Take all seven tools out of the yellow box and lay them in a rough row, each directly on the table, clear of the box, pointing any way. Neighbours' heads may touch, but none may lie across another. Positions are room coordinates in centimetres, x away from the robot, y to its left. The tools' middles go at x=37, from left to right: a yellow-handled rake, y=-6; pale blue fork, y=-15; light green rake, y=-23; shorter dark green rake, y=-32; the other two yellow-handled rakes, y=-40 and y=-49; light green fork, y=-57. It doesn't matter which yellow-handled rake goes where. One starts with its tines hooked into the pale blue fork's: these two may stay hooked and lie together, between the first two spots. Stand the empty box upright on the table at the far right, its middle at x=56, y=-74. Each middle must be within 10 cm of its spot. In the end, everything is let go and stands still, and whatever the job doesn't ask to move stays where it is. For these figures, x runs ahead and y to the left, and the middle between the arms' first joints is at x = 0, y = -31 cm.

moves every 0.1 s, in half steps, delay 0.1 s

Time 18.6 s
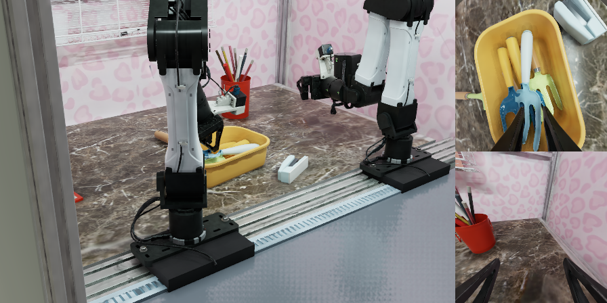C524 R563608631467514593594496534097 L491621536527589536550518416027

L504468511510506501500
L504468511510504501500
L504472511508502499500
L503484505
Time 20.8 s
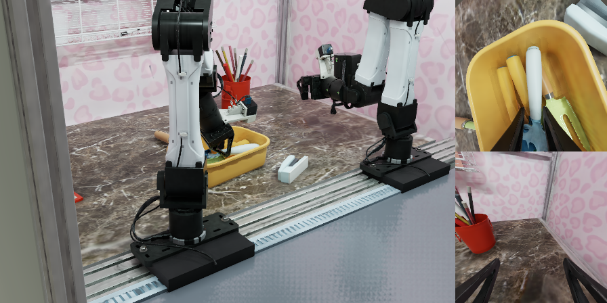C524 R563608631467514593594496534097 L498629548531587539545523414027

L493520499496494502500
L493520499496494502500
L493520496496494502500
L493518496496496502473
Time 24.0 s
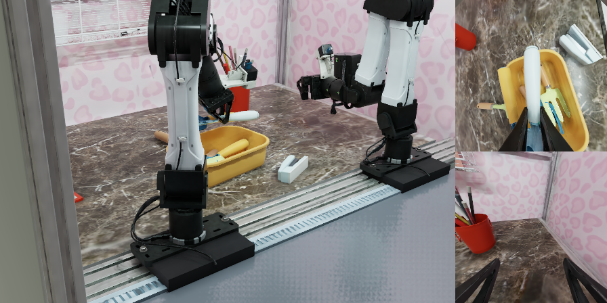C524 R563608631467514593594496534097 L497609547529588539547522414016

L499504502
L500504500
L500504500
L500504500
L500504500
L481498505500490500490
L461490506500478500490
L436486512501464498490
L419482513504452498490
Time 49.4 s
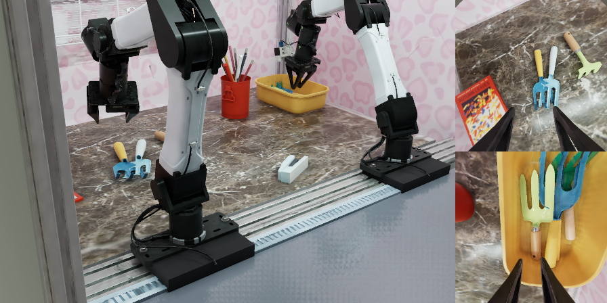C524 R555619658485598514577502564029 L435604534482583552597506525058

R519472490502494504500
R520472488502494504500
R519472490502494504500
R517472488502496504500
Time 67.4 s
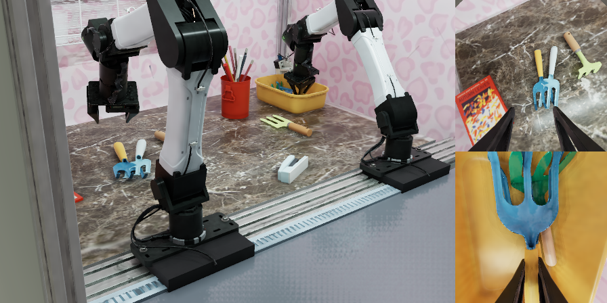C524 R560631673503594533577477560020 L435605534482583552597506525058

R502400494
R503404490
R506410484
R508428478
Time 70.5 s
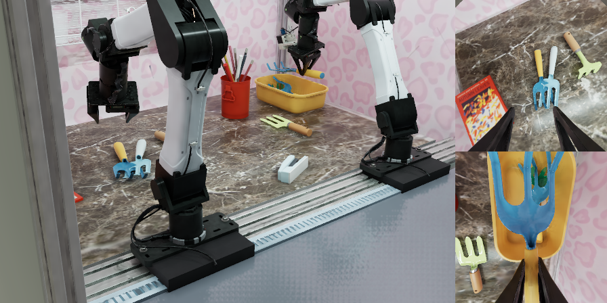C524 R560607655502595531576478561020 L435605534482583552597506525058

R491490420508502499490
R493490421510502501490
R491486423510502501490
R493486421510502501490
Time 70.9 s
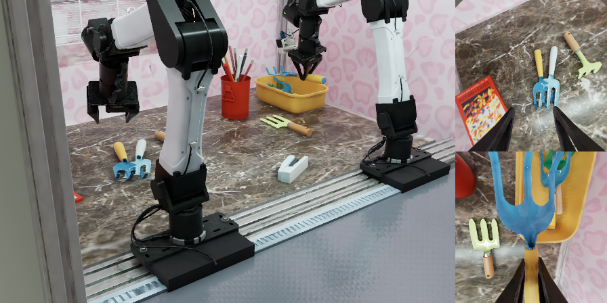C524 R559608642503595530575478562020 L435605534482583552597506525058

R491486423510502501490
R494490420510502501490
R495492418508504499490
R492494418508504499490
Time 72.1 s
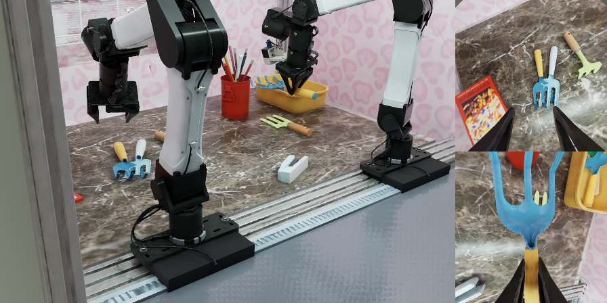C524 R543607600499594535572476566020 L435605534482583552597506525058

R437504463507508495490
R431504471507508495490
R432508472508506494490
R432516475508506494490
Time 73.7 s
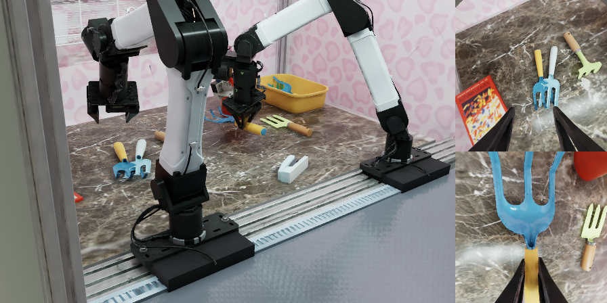C524 R511627588501593536572475564020 L435605534482583552597506525058

R505534504508500494490
R509536502506500492490
R512532502506500492490
R510530503506500492490
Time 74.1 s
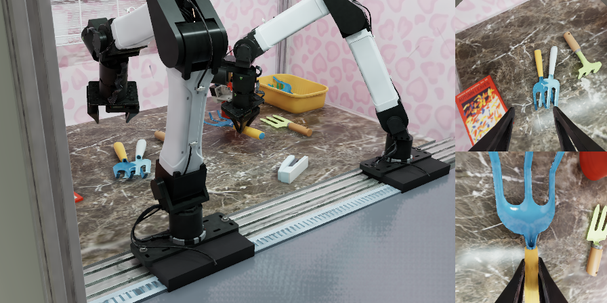C524 R510630588500593536572475564020 L435605534482583552597506525058

R510530503506500492490
R510530503506500492490
R513526503505500491490
R513520503505500491490
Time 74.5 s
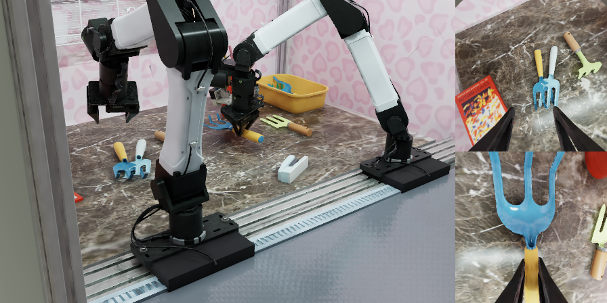C524 R509632588500593536572475564020 L435605534482583552597506525058

R513516503506500492490
R514516502506500492490
R514516502505500491514
R513514500505500491512
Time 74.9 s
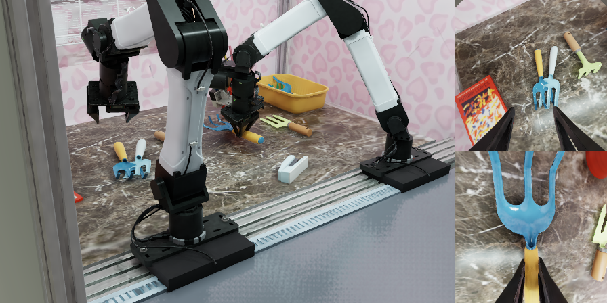C524 R510633588500593537572474564020 L435605534482583552597506525058

R508508499504500493510
R507504498
R506500499
hold
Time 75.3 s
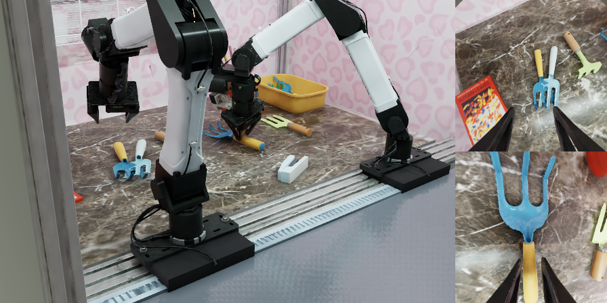C524 R510634588502592539572471563031 L435605534482583552597506525058

hold
hold
hold
hold
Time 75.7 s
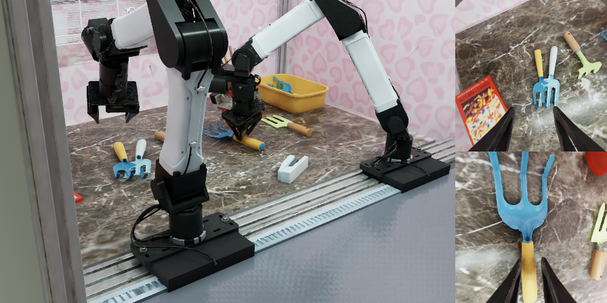C524 R511634588503592539571471563031 L435605534482583552597506525058

hold
R497472487
R498444475
R507412470
R516386469501500506500
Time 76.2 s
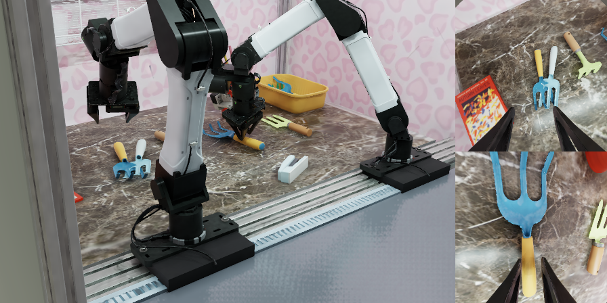C524 R511632586506592539571469564031 L435605534482583552597506525058

R541386488498500509500
R558396502497502513500
R574430520494500513500
R584464531491500508500
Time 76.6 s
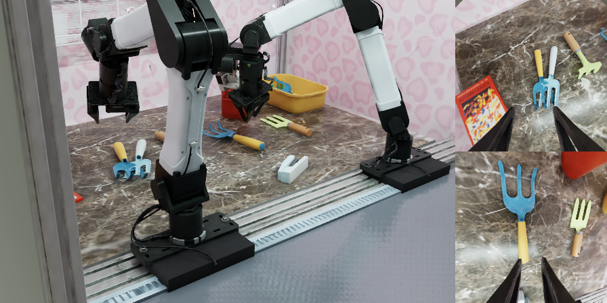C524 R518617585501592539572472563031 L435605534482583552597506525058

R578484541489498507500
R562488544490494509500
R550486549491492514500
R543484554493490518500
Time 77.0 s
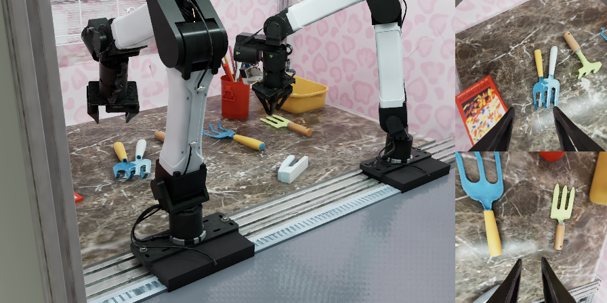C524 R534617593505594534574473562031 L435605534482583552597506525058

R535484561493490518500
R531484562493490518500
R525484567493488518500
R522486568495488519500
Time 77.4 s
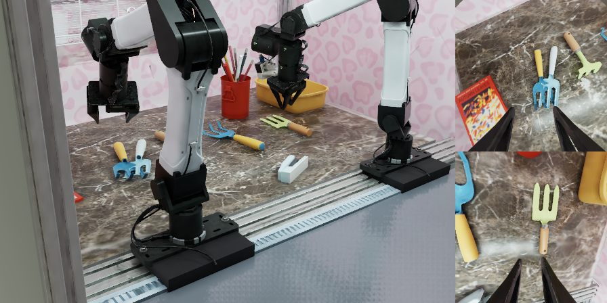C524 R543616604502595531576478562031 L435605534482583552597506525058

R519486571496486517500
R516484571496486517500
R514484574496486517500
R509482580497486519500
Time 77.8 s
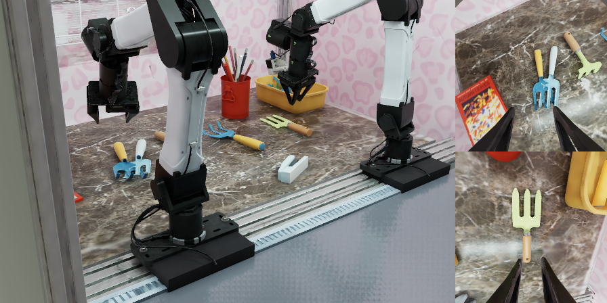C524 R550617615499596527576483562031 L435605534482583552597506525058

R505484585499486517500
R503486583499486517500
R506484583499486517500
R508484584499486517500
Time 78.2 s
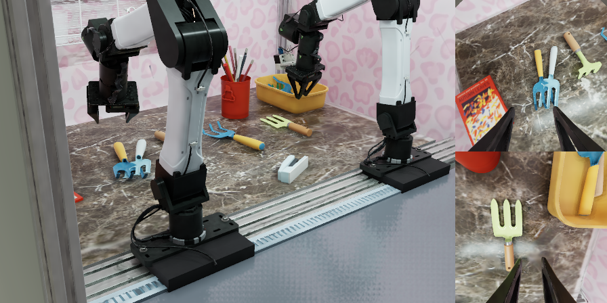C524 R555617627497597525577486563031 L435605534482583552597506525058

R509484586499488517500
R511484584499488517500
R512486580497488516500
R514486577497488516500
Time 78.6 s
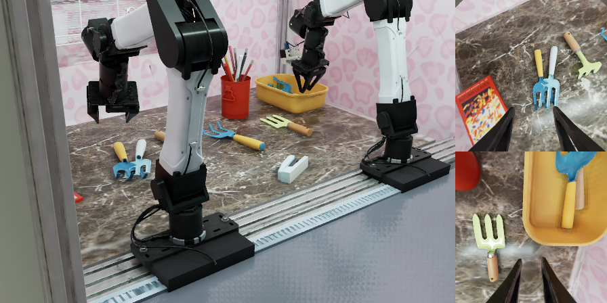C524 R560616643492597523577491563031 L435605534482583552597506525058

R515488575496488515500
R515488570496488515500
R506488549497488513500
R504488539498490512500
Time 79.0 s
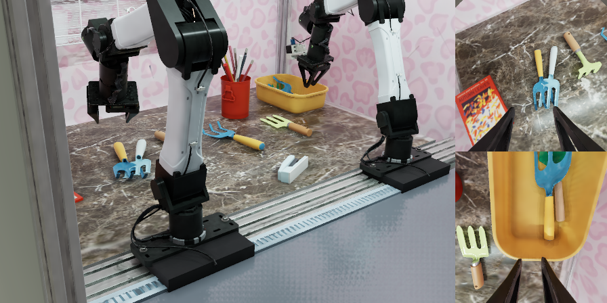C524 R566616655489597521577494564031 L435605534482583552597506525058

R502488533498490512500
R501488537498490512500
R498490527498492512500
R499490523498494512500
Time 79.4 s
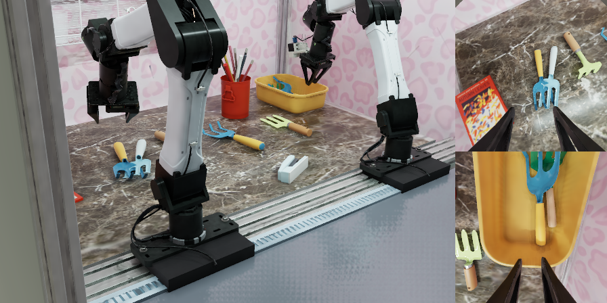C524 R567616660488597520576496565031 L435605534482583552597506525058

R497488519498494512500
R495488522501494511500
R496488523501494511500
R496490517499494510500
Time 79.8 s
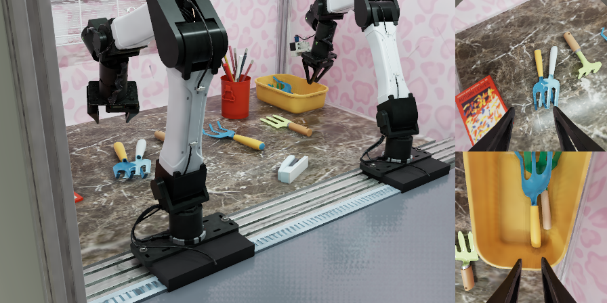C524 R568616663487597518575497566031 L435605534482583552597506525058

R495490519501494511500
R496490517501494511500
R494490516501494511500
R493488515502496510500
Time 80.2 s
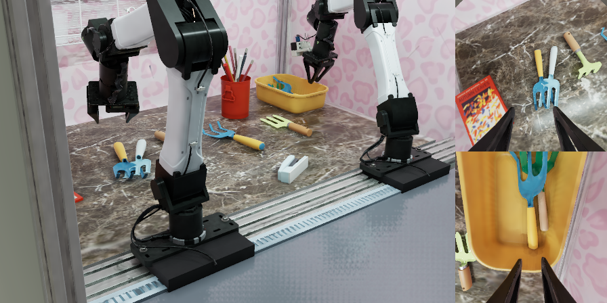C524 R569616665487598518575498566031 L435605534482583552597506525058

R490488509502496510500
R489488507502496510500
R489488507502496510500
R489488507502496510500
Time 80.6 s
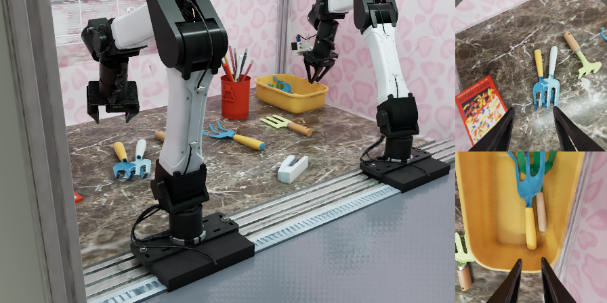C524 R570616665486598517575499566031 L435605534482583552597506525058

R492490506502496510500
R495494503501496506500
R497496503
R497498503
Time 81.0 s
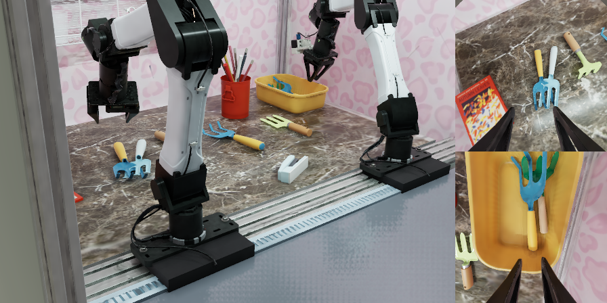C524 R569615666483597518574501567031 L435605534482583552597506525058

hold
R500504497
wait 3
R489518507504498495500
R479532516508496491500
R470548527513496487500
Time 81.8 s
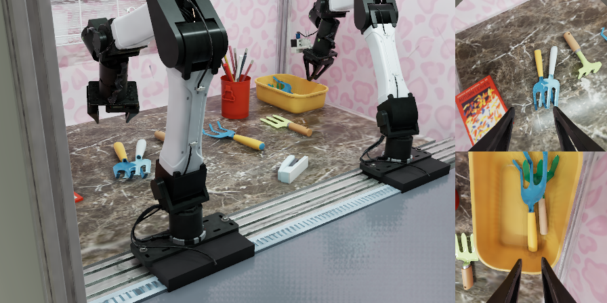C524 R568616667482597519573500568031 L435605534482583552597506525058

R463558529516494484500
R464560530516494484500
R472556534516496484500
R483554536515498489500
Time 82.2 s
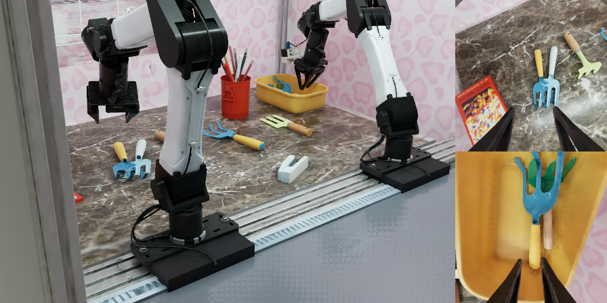C524 R562624670487597521570494571031 L435605534482583552597506525058

R489552532512500492500
R494546526509502495500
R495542522507500495500
R494534516505500497500
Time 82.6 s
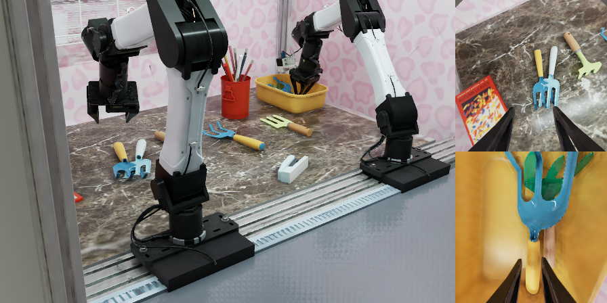C524 R561632673489596524570490571031 L435605534482583552597506525058

R495528512505500497500
R497514510505500497500
R496506507505500497500
R498506506505500497500
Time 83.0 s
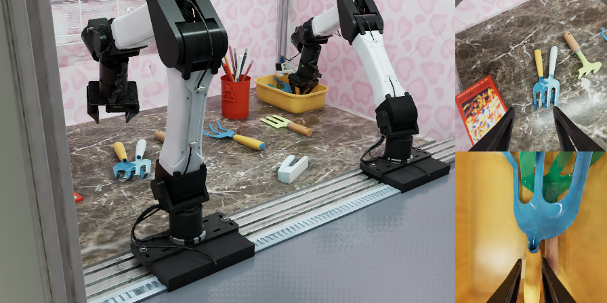C524 R560635675489596525570490571031 L435605534482583552597506525058

R499506504
R499506504
R499506502
R498506499501500496470
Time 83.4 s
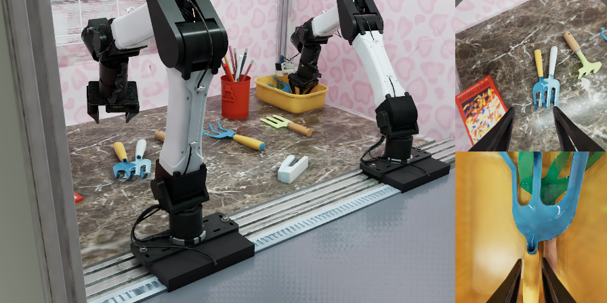C524 R560636675490596526570488571031 L435605534482583552597506525058

R498504499500500497470
R498502499501500498481
R500502500500500500481
R498502499500500500481
R500480497
R500456497
R500426497
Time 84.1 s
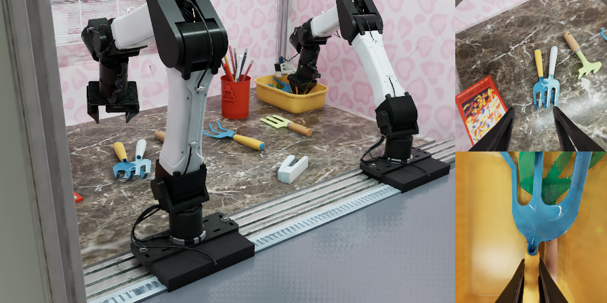C524 R560636675490596526569488571020 L435605534482583552597506525058

R501396498
R500380503
R501380498
R505396491
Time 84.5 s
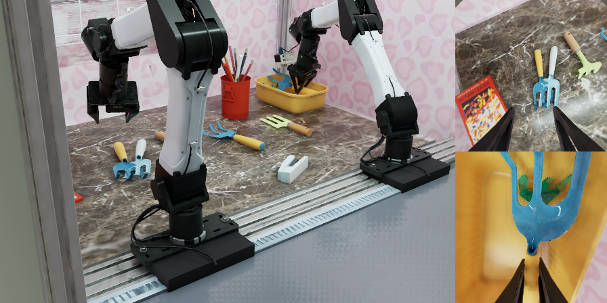C524 R559627676491596526569488571020 L435605534482583552597506525058

R506406489
R506418489
R505426491
R504444493
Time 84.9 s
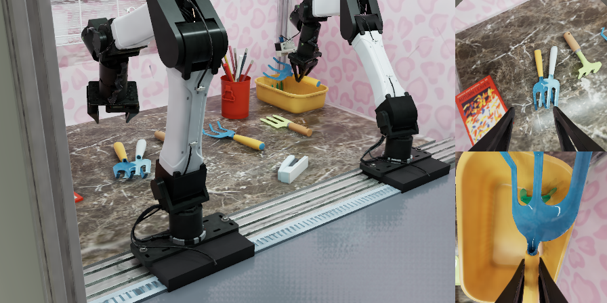C524 R560618676491596525569488571020 L435605534482583552597506525058

R505454494
R503458497
R503460500
R502458501506500502490
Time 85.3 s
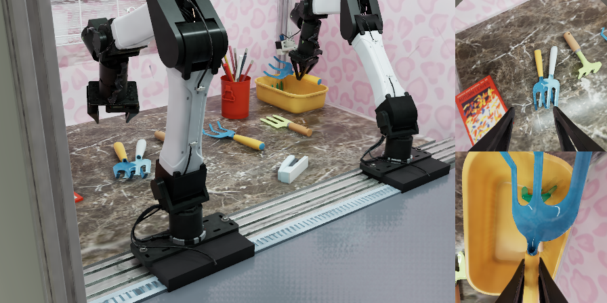C524 R560617675492597524569489571020 L435605534482583552597506525058

R500458503506502502490
R500460503506500502490
R500468503506500502490
R501480498
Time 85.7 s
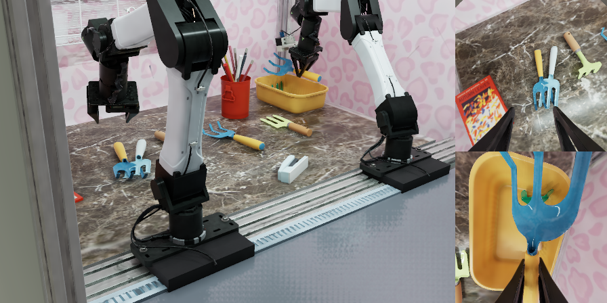C524 R560614675491596525569488571020 L435605534482583552597506525058

R501484498
R502486501
R502494501
hold
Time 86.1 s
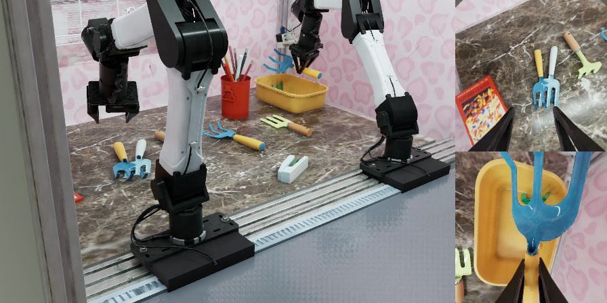C524 R560611675491596526569487571020 L435605534482583552597506525058

R502504501
R502504501
R502504501
R500504500
R502504501
R502504501
R502504501
R500504500
R501490477497502500490
R500476453495502503490
R500468428493502505490
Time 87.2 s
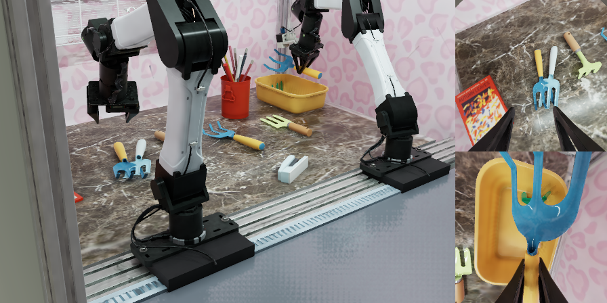C524 R561612673491597524569488571020 L435605534482583552597506525058

R494456417496502507490
R486466410497502510490
R481482414497502513490
R481498414494504513490
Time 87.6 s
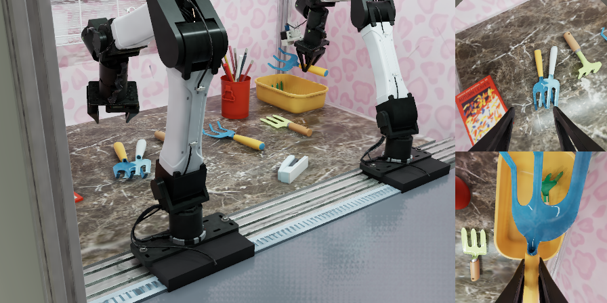C524 R562606658491597522570491571020 L435605534482583552597506525058

R482504415494504513490
R481504417494504513490
R479500415496504515490
R478498417494504516490
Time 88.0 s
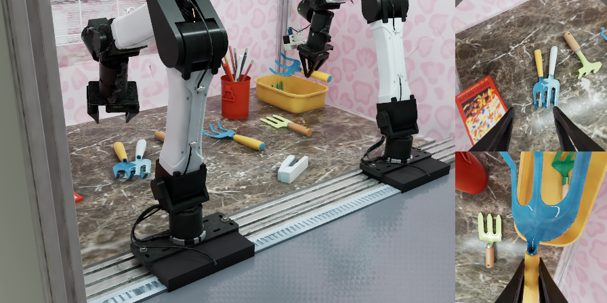C524 R562607645488598518571495571020 L435605534482583552597506525058

R477500416493504515490
R472502415491506514490
R469506412490506515490
R462508411488506514490
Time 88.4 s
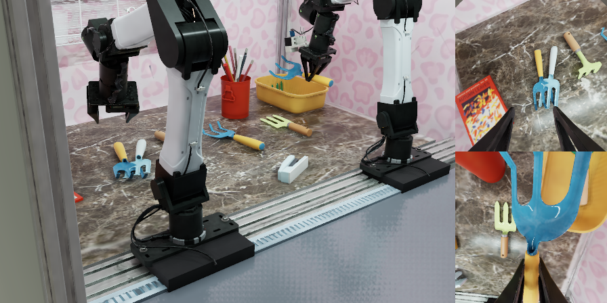C524 R560606629484598515571501570020 L435605534482583552597506525058

R458508413487506515490
R448508418486506517490
R443508419483508517490
R435512425483510517490
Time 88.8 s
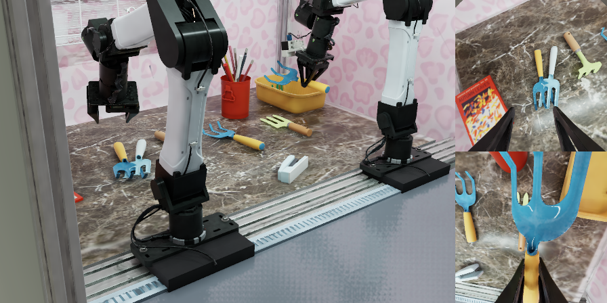C524 R555607617480597511571507570020 L435605534482583552597506525058

R429516428482510516490
R426524436482510516490
R423528439482510516490
R425540446482510516490
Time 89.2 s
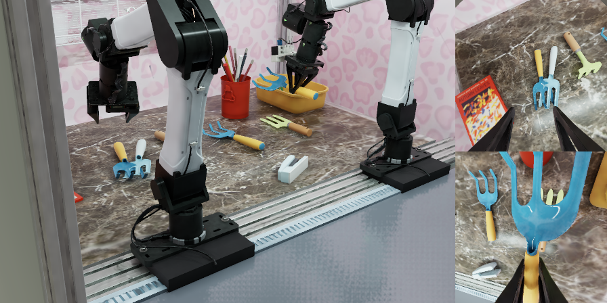C524 R545608607474597505572516568020 L435605534482583552597506525058

R427552450479512516490
R438574462483510512490
R448584472485508508490
R462570484491506505490
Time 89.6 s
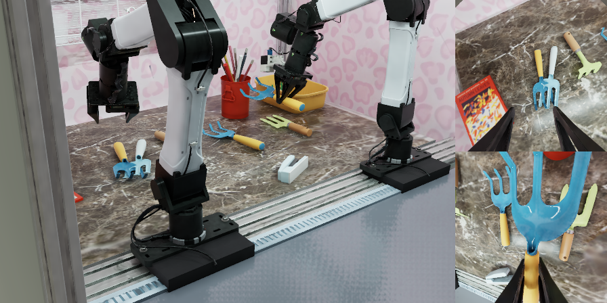C524 R536617599469595499573524564020 L435605534482583552597506525058

R468560494493506505490
R474554500495504506490
R480558499496502505490
R487550494493500502490
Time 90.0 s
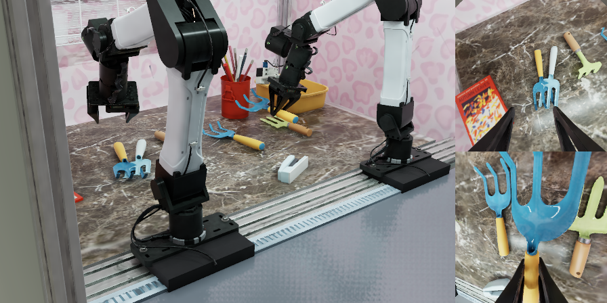C524 R533623599468595499574525563020 L435605534482583552597506525058

R487544494
R487538494
R489540491
R493542489494500501490
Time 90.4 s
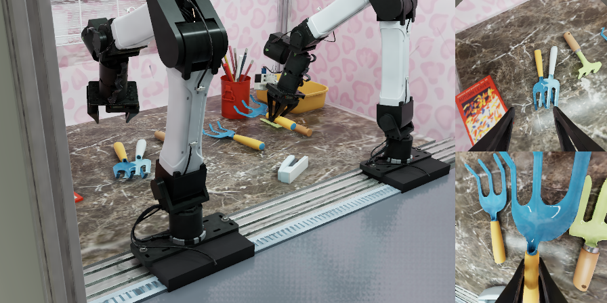C524 R532627600467594500573526563020 L435605534482583552597506525058

R493538489494500501490
R493536489494500501490
R493536489493500499490
R493536489493500499490
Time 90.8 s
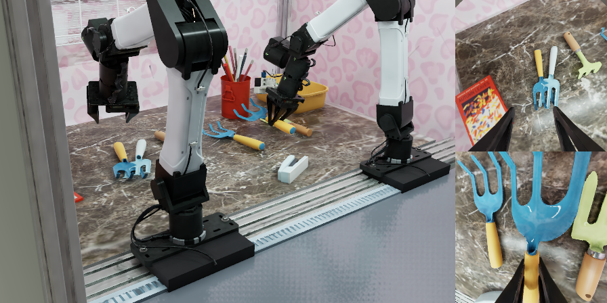C524 R532630600466594500573526563020 L435605534482583552597506525058

R496532489493500499490
R497528487493500499490
R497524487493500499490
R499522486493500499490
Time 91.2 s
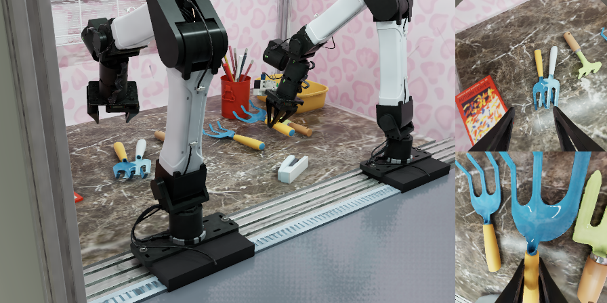C524 R531631600466594501573526563020 L435605534482583552597506525058

R499522486491500498514
R500522484491500498511
R499520486493500499510
R501514490
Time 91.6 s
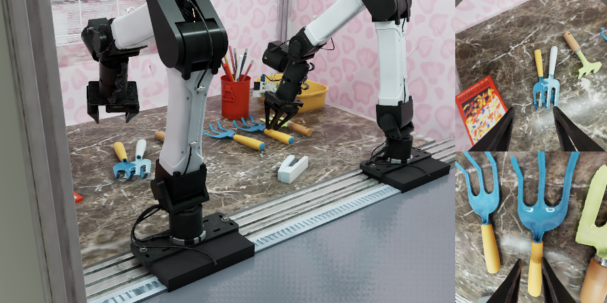C524 R531633599466594499574527562031 L435605534482583552597506525058

R499506494
hold
hold
hold
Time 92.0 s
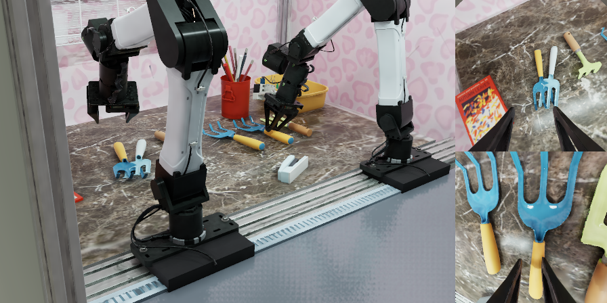C524 R531634599466594498573528562031 L435605534482583552597506525058

R501504498
R501504498
R501504498
R501504498
R503504497
R503502497
R503502497
R504502498
R504502498
R504502498
hold
R514474499
R526446500
R539414509
R545382521
R543376549516496503500
R548392555524492496500
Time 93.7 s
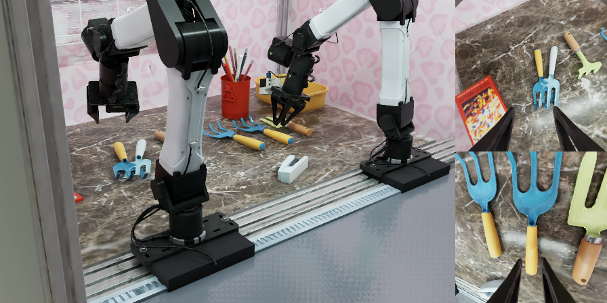C524 R537624600469595496575527560031 L435605534482583552597506525058

R554430560526490490500
R561456571530490486500
R556466586531492487500
R546464598532490490500
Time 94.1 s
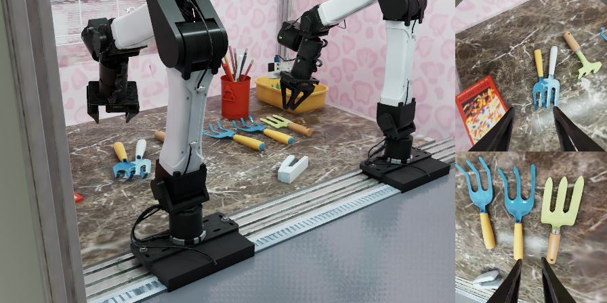C524 R545619606474597501574519564031 L435605534482583552597506525058

R534464606535490490500
R529472610537490487500
R527476608536490485500
R525472614537490487500
